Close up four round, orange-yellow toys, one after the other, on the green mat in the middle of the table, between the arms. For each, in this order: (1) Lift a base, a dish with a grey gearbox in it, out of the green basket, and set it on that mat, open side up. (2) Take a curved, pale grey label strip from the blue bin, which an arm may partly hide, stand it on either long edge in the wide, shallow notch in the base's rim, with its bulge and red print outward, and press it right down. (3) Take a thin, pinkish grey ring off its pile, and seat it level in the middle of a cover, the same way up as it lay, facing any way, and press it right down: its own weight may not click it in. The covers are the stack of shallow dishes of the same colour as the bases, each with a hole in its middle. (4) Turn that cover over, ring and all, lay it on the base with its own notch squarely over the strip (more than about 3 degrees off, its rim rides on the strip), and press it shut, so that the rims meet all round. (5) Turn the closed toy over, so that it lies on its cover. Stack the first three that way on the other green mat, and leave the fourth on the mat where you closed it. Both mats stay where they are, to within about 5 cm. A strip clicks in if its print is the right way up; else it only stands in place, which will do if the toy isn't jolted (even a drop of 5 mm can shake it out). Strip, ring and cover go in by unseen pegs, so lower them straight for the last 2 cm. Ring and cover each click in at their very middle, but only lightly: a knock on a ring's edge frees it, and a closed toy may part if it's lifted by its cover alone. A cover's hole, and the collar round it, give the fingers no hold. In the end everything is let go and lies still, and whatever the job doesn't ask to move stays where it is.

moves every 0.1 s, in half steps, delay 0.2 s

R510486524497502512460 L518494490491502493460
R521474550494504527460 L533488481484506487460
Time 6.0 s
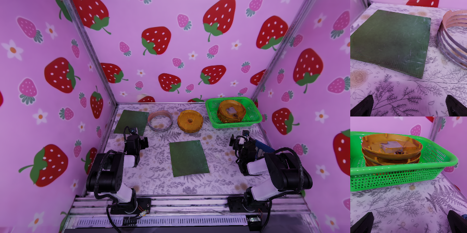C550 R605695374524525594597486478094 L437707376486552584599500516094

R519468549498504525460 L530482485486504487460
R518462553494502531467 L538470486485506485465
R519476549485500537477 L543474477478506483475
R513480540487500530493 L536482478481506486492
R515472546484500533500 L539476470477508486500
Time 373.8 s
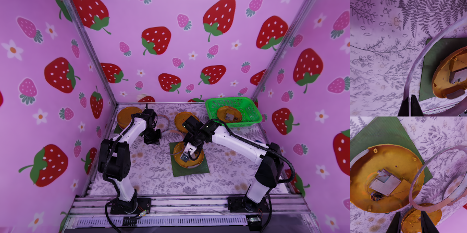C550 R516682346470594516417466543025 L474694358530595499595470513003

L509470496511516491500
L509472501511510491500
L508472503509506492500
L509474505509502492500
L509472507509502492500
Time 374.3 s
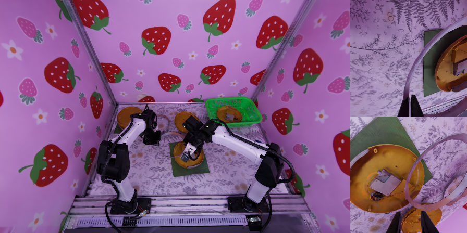C550 R516682346470594516417466543025 L474694356531595497595469503003

L508476508510500493500
L505484507507500495500
L502492506
L500498504
L500500504
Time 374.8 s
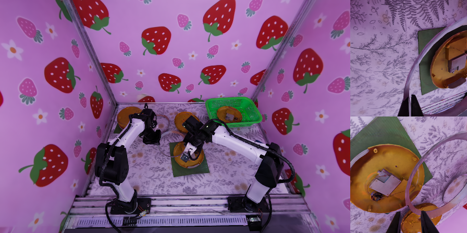C550 R516682346470594516417466543025 L475690356534594500594466501003

L500500504
L498500505
L500500504
L500500504
L500500504
L500500504
L500500504
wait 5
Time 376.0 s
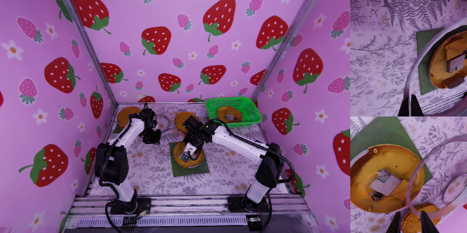C550 R516682346470594516417466543025 L475690356534594501594466501003

R494512502496502500500
R492522506494502501500
R490526507491504499500
R487524506494502502500
R488516507495502504500
R488510507498502505500
R490512507
R490514507
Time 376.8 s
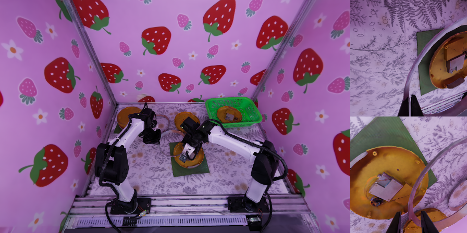C550 R515687347473595513416470545025 L475690356534594501594466501003

R490514507
R491514504
R494514502
R496514500
R497514499
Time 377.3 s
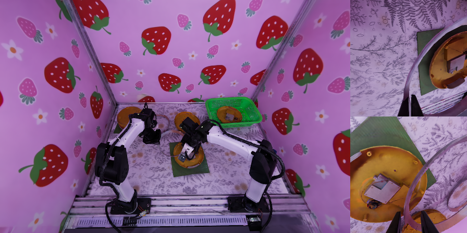C550 R514688348472595513417469545025 L475690356534594500594466501003

R499514498
R498516496
R500516496
R500516496
R500512496
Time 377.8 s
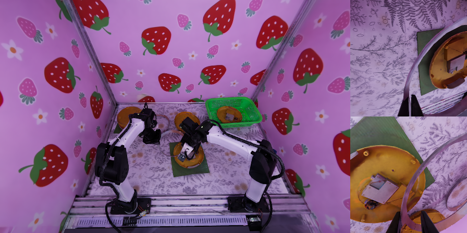C550 R513688348471595514417468545025 L475690356534594500594466501003

R499506498
hold
hold
hold
hold
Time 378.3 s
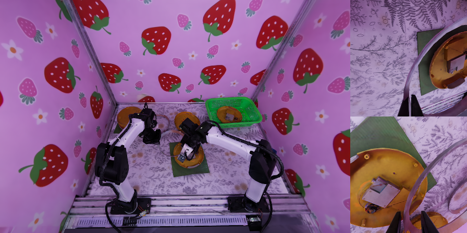C550 R513690348471595513417468546025 L475690356534594500594466501003

R503500501500500500480
R503500501500500500480
R502500499500500500491
hold
hold
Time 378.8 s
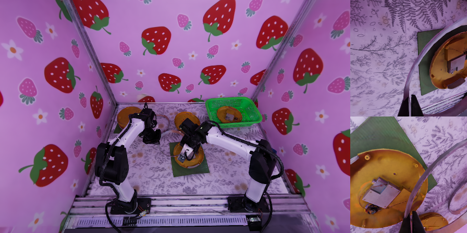C550 R513690347471595512417468546003 L475690356534594500594466501003

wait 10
L502498499500500500513
L502498499500500500513
L502500499500500500508
R499496503
hold
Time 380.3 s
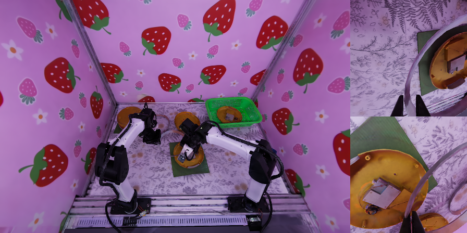C550 R513690347471595512417469546003 L475690357534594501594466501015

R499496503
L495486498
L490472498
L493462514503496501512
L494462527504492500512
L504474549505484502507
L512492564503476503500
L518504573502472506500
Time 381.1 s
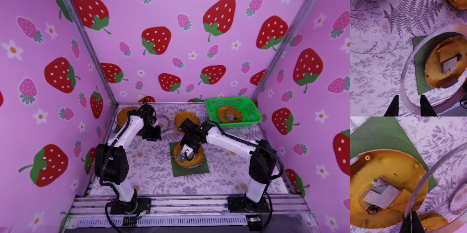C550 R513690347471595512417469546003 L475684360535594505594465501027

L527510578506470504500
L536510583508470503500
L539510586511468500500
L529510568509474501500
L528514566508472499500
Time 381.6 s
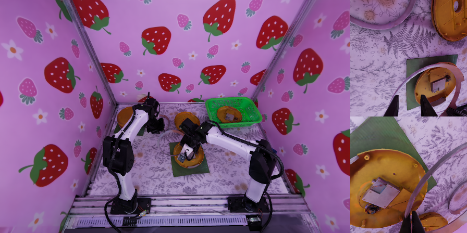C550 R513690347470595512417468546003 L480684374532594513593466515027

L531516572507470497500
L540518587510468493500
L531518567508476494500
R514490487498508501500 L534528559506474493500
R527480477496514500500 L540536557504470494500
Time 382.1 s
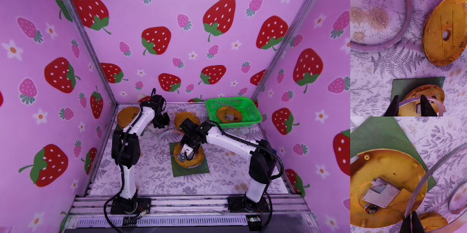C550 R513690348470595512417468546003 L486687388532592521589463528027

R539470468496520500500 L549544564503466492500
R545462463496522500500 L555560552498466494500
R548464464497524499500 L553570538494466496500
R545470463497524497500 L549572529494466496500
R533486471497518497500 L535550522497474497500
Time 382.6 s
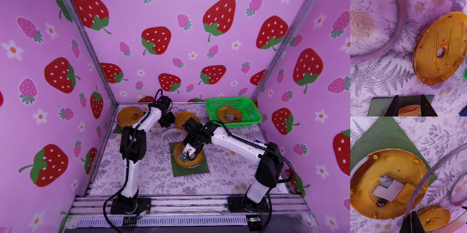C550 R517684345470594515422467553003 L495696396531592525581461543027

R531478471498518496500 L519526518501482497500
R530472474500518496500 L505508517504488498500
R533466475503520497500 L500502515504492500500
R524472481504514498500 L498502512505494502500
R517470488504514498500 L498504510503496503500
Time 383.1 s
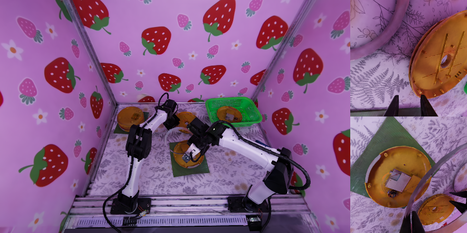C550 R523678341473594519428467561003 L501703397531592524575461554027

R513474494502512499500 L498504510
R507472497502512499500 L497504508
R507474497502510499500 L500504504
R507476495502510499500 L502504504
R507480495502508499500 L501504502
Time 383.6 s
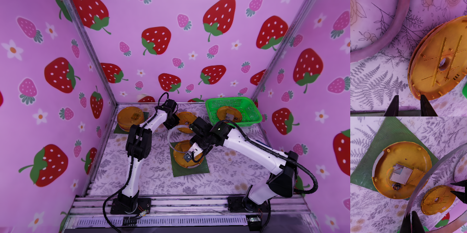C550 R526672340475594523432467566003 L500703399529592526574461555027

R507480495500508500500
R507480495500508500500
R503484497501506502500
R503492497
R500498496
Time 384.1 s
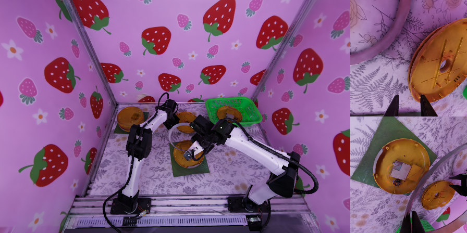C550 R527668340477594524435466569003 L500704399529592527574461555027

R500498496
R500498496
R498498496
R498498496
hold
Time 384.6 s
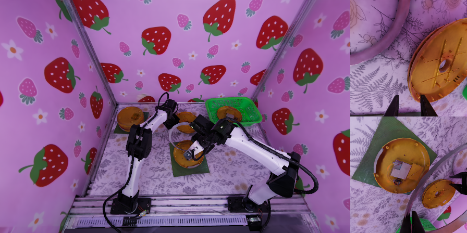C550 R527668340477594525436467569003 L500704399529592527574461555027

hold
hold
hold
hold
hold
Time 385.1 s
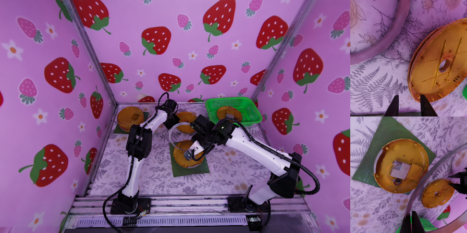C550 R527667339477594525437466569003 L500704399529592527574461555027

hold
hold
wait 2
L505512502502500504500
L511520504504498509500
L511524506505498511500
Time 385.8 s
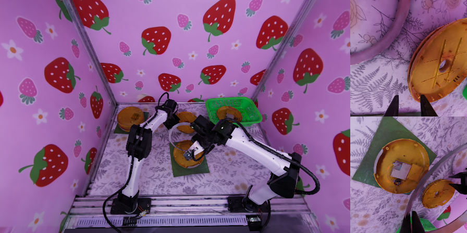C550 R527667339477594525437466569003 L500704399529592527574461555027

L512526508504498509500
L507520512505498507500
L502512514506496504500
L502510514505498502500
L504512514
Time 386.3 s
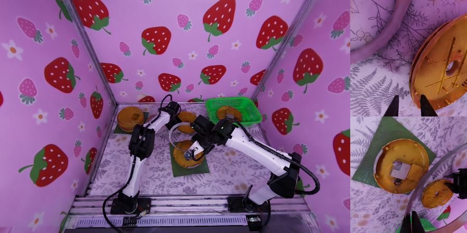C550 R527667339477594525437466569003 L502708399524593526576465554027

L504514514
L505512511
L504506509
L504502509
L504500509
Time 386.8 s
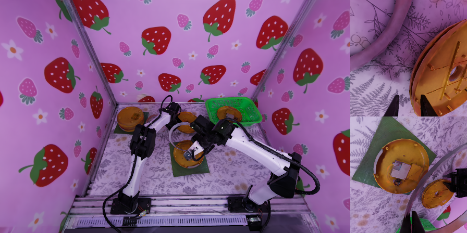C550 R527667339477594525437466569003 L502711400524593527576465555027

L503500507
L502502506
L502502506
L502502504
hold
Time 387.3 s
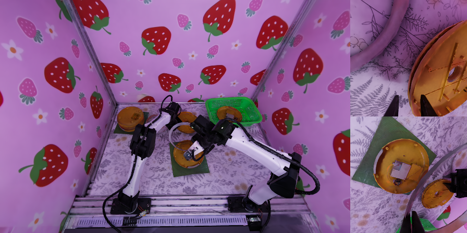C550 R527667339477594525437466569003 L503711401524593528576464554027

hold
hold
hold
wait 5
L499502498499498503473
L499504498499498503473
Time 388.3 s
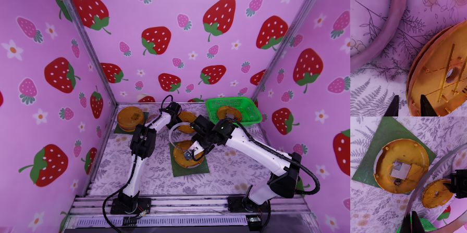C550 R527667339477594525437466569003 L503711401524593529576464554027

L499502498500500500489
hold
hold
hold
hold
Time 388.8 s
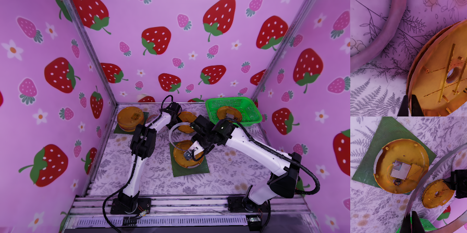C550 R527667339477594525437466569003 L503711401523593529576464554004

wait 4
L498502496
L498500496
L498500496
L498500496
L498500496
L498500496
L500500496
L498500496
L494478492496500502497
L490454487494500501497
L472430464486496497497
L451410443478494494497
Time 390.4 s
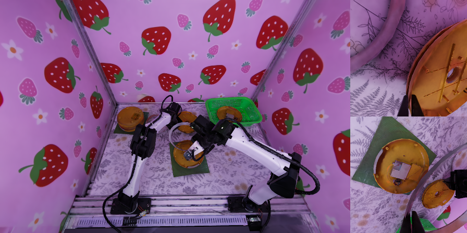C550 R527667339477594525437466569003 L503711401524593529576464554004

L432390427478484490497
L420374421483476490497
L416368421492466492497
L420368426502460495497
L424380426512458493497
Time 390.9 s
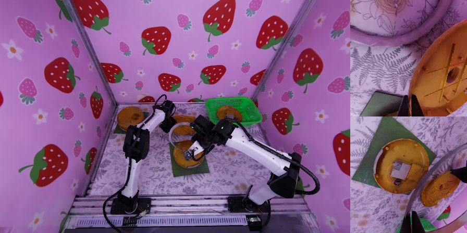C550 R527667339477594525437466569003 L491700388521597514572475565004

L425388428519456494497
L456408434525466492497
L491424443527476491497
L516442461526486489497
L544460470524494490497
